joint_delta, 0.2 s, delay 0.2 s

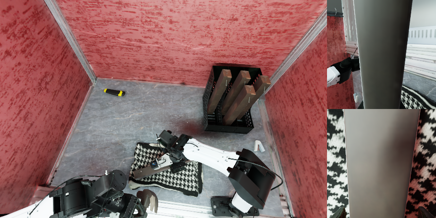R joints 51 103 66 -46 -10 -60, 188 -28 45, -6 17 -98, 93 36 0, 71. L joints -68 41 43 -52 35 114, -19 85 211, -34 -70 -63, 11 63 -77, 28. Camera 6 5 853, 52 0 -85, -1 -100 -1

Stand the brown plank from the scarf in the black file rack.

R585593640388591622501 L495499498525474483472
